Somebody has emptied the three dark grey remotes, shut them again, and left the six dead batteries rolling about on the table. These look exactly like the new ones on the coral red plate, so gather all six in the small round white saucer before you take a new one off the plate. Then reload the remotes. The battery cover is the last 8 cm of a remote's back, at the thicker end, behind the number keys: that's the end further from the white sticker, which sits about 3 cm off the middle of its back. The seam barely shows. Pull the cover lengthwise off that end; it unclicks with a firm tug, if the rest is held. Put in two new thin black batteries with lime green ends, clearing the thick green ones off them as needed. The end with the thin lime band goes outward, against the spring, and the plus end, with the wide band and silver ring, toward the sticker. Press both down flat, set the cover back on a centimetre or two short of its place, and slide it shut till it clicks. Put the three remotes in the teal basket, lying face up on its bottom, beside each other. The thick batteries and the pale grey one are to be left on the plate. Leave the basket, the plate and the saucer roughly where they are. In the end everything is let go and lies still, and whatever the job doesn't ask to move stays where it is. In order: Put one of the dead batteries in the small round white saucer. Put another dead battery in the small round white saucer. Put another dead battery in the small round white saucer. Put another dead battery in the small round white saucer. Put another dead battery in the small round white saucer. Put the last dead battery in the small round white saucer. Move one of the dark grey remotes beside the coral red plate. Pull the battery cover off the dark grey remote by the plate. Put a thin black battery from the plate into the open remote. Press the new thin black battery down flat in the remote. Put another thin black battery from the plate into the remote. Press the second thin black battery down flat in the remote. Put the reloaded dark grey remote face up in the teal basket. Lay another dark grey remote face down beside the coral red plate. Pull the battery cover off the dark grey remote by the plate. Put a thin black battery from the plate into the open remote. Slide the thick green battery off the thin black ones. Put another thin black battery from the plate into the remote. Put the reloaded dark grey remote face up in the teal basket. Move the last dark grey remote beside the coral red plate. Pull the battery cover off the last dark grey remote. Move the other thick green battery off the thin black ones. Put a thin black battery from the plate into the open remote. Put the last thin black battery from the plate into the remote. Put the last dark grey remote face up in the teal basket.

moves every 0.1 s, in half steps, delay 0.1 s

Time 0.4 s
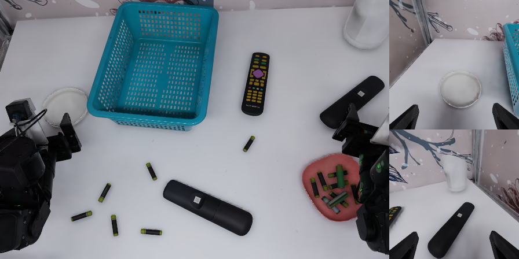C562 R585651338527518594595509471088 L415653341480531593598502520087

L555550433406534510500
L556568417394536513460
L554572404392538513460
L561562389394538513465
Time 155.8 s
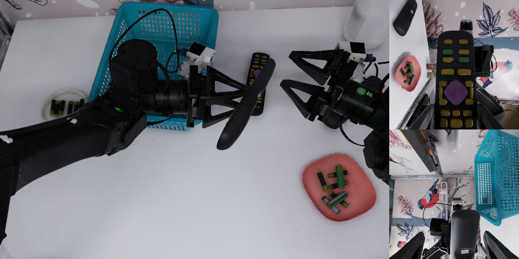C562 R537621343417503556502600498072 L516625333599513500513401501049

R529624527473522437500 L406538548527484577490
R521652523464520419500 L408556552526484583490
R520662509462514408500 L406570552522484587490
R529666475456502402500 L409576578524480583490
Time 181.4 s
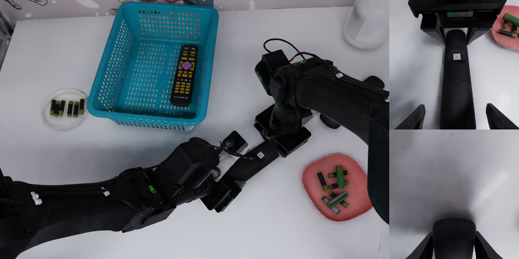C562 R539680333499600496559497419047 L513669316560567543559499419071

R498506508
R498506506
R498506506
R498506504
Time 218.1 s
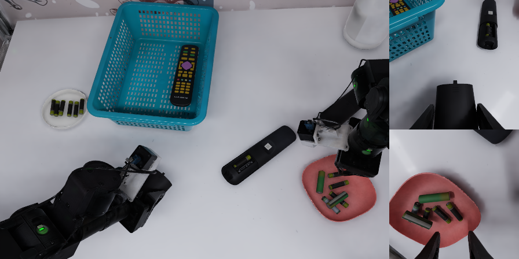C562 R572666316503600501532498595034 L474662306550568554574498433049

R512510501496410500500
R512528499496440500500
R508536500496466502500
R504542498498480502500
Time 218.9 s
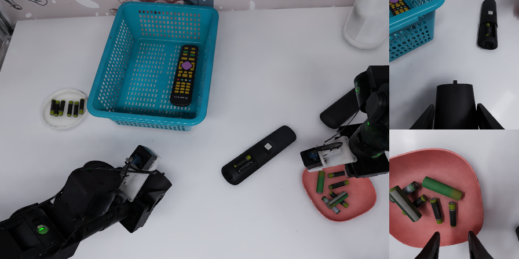C562 R575671317503600501486499599034 L474662306550568554574498433049

hold
hold
hold
hold
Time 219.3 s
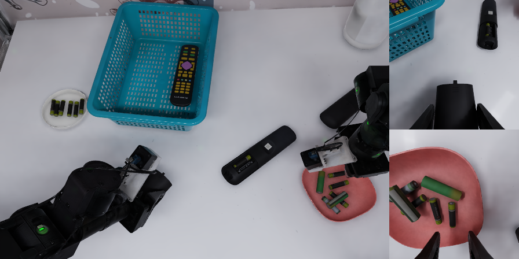C562 R575672317503600501485500599034 L474662306550568554574498433049

hold
hold
hold
R496510500500500500485
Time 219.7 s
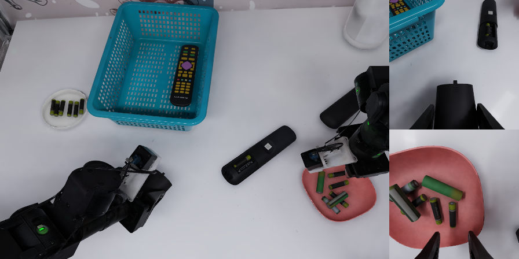C562 R575672317502600501484500599034 L474662306550568554574498433048

R494520500500498500485
R494528500500498500491
R494524500
R496524498
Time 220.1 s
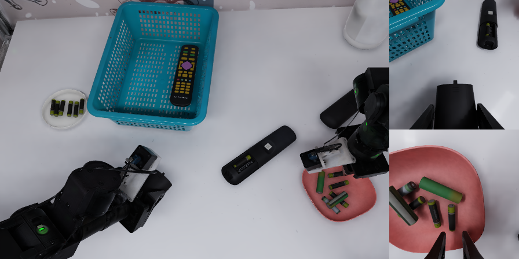C562 R575674317502600500484500599019 L474662306550568554574498433048

R496522500
R496526498
R496528498
R496526498
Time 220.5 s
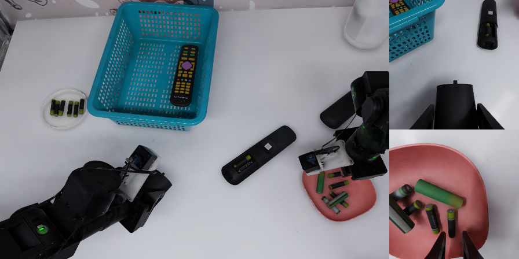C562 R575677317502600500484500599019 L474662306550568554574498433048

R496522500
R496516500
R496512498
R496510498
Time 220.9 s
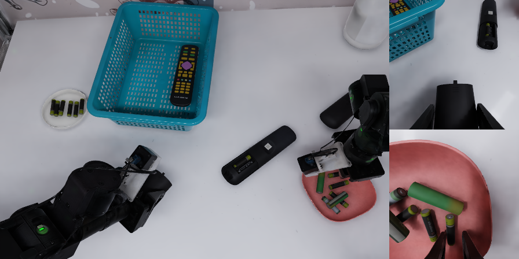C562 R575679317502600500484500599019 L474662306550568554574498433048

R496508496
R496508496
R496508494
R498506496
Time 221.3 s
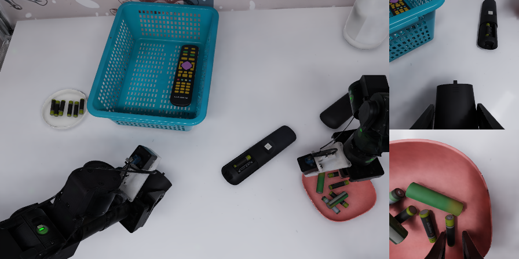C562 R575679317502600500484500599019 L474662306550568554574498433048

R498504498
hold
R498500500500498500481
R498500498500498500481
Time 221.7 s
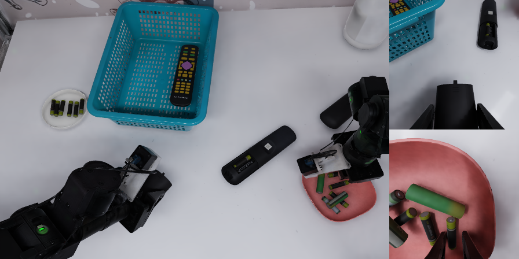C562 R575680317502600501484500599014 L474662306550568554574498433048

R498500498500500500492
R498500498500500500492
R498500498500500500492
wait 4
R500484498
R500468498
R500448498
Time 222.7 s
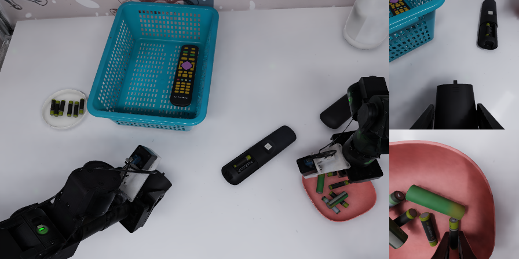C562 R575680317502600500484500599009 L474662306550568554574498433048

R500428502
R488414511502520500492
R474412509500540498492
R450436502492574496492
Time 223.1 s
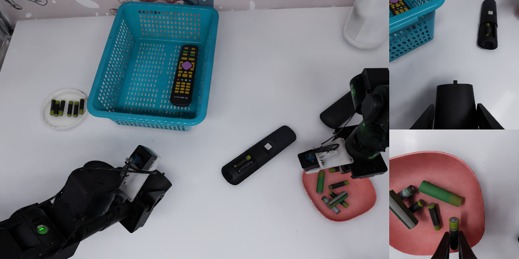C562 R573673317502600500486500599009 L474662306550568554574498433048

R436456495486604495492
R430470493484626493492
R430482495482638493492
R430486497482644493492
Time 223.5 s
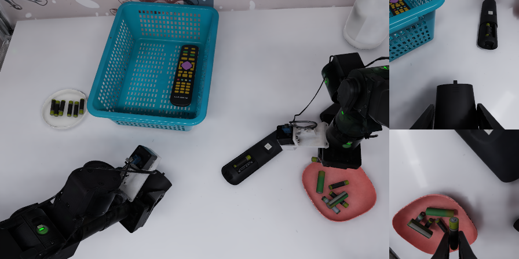C562 R562667317503600494528505596009 L474662306550568554574498433048

R428484499482646493492
R426482501484648493492
R424482503484648493492
R422482503484646491492
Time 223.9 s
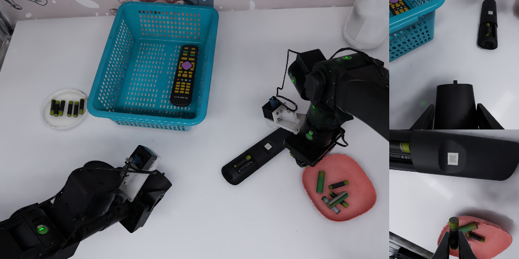C562 R549666317500599485580509559009 L474662306550568554574498433048

R420482506482646493492
R418484508482646493492
R418484510482646493492
R420484512484646491492
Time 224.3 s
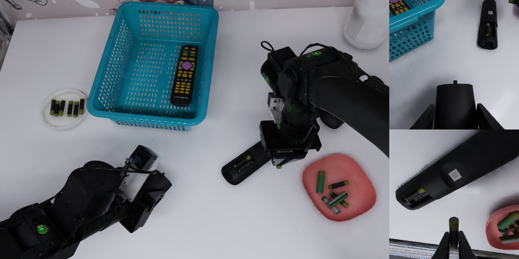C562 R535665317491598480600508496009 L474662306550568554574498433048

R423484513484644491492
R435488517486630493492
R443494523490614494492
R461514526496580496492
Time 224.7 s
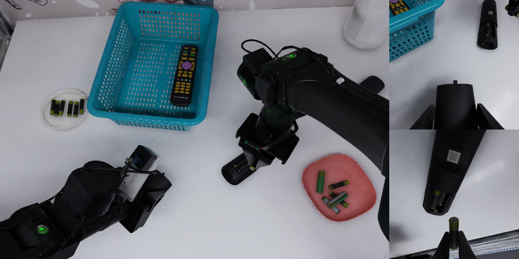C562 R523664316483596479579500438010 L474662306550568554574498433048

R473530527500550496492
R485538525502528498492
R495542518502518498492
R497528516504510498492
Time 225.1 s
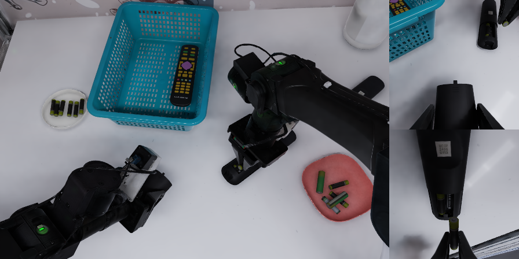C562 R519668317480596481561497421009 L474662306550568554574498433048

R499512518504508500492
R497504518506504500492
R501502516
R501502514
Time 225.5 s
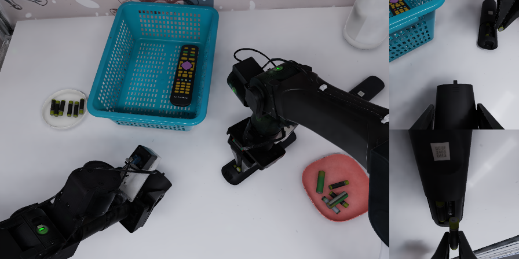C562 R518670318479596482560498420009 L474662306550568554574498433048

R503502512
R503502512
R502500510
R502498508
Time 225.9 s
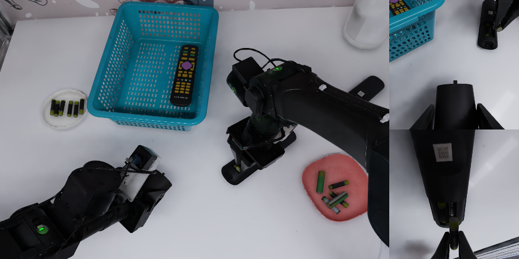C562 R518671318479596482559498419009 L474662306550568554574498433048

R502496508
R502496508
R500496508
R500496506
R500498504
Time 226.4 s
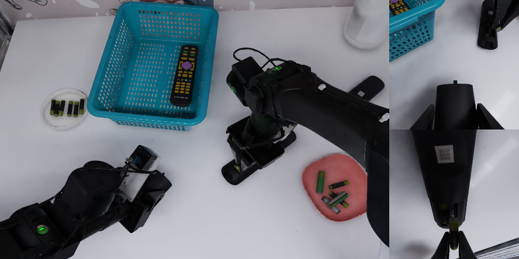C562 R518670319479596483559498419009 L474662306550568554574498433048

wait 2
R502510502
R502518502500502500492
R502518502
R504522498
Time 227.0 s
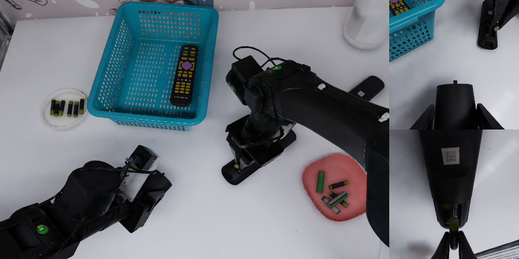C562 R517671320479596484559500419010 L474662306550568554574498433048

R506526494
R508526492
R512522491
R514516493
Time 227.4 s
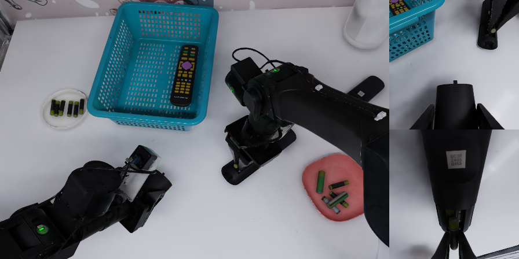C562 R517673320478597485559501419010 L474662306550568554574498433048

R516512497
R520512497
R516512495
R514510493
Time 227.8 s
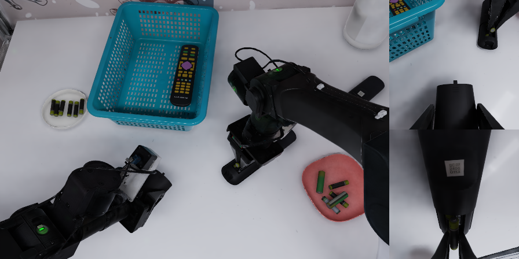C562 R518673321478597485557500418010 L474662306550568554574498433048

R510510492
R508510492
R508510490
R508510492
R508508492
R506508492
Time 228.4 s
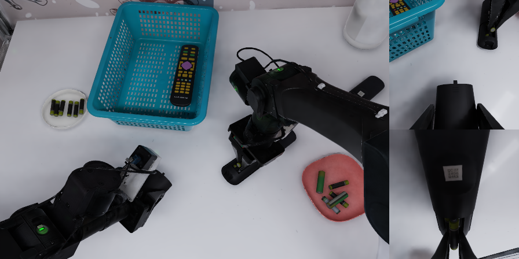C562 R519674321479597485558500418010 L474662306550568554574498433048

R504506494
R504504494
R502502496
hold
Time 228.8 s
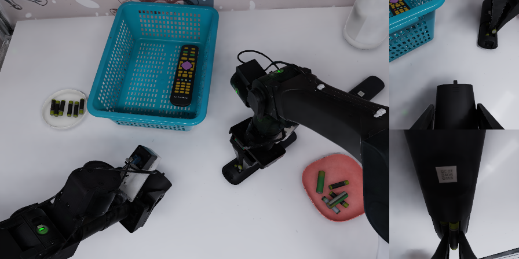C562 R519675320479596484558499419009 L474662306550568554574498433048

R500498500500500500514
R500496500500500500507
R500490500504500494505
R498484500507500488500
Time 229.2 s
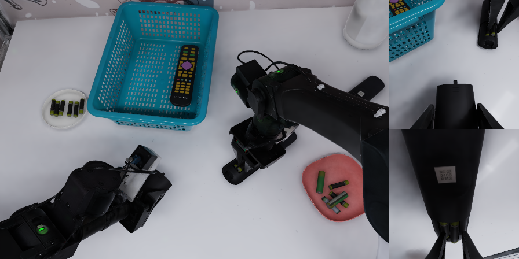C562 R520675320479596483558498419018 L474662306550568554574498433048

R498482498515500477500
R494480500523500469500
R490478500525500471500
R494474504525502477500
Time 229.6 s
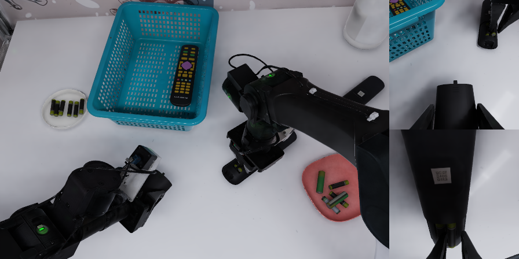C562 R520676319491599487559495420017 L474662306550568554574498433048

R498472508519506487500
R498472510516506493500
R498476508512504497500
R494476506510502500500
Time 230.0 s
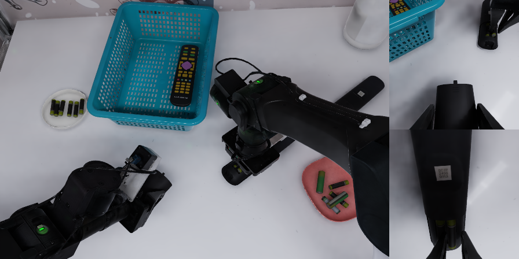C562 R521676319499600493559495419017 L474662306550568554574498433048

R492476504508502502500
R492476504508502502500
R492478502508502502500
R494484502
